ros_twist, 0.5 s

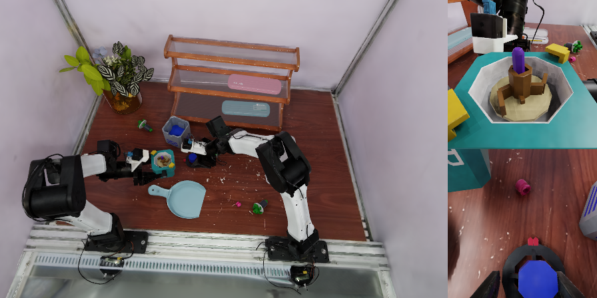R 316 75 29, -4 70 -71, 100 6 1, 49. L 244 188 91, 24 -94 -25, -97 -25 0, 58. Camera -135 -40 883, 51 0 -86, 4 -100 2

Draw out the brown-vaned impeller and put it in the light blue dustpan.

right_twist: {linear: {x: -0.023, y: -0.019, z: 0.132}, angular: {x: -0.12, y: 0.13, z: -0.13}}
right_gripper: {position: 0.050}
left_twist: {linear: {x: 0.000, y: 0.000, z: 0.000}, angular: {x: 0.00, y: 0.00, z: 0.00}}
left_gripper: {position: 0.017}
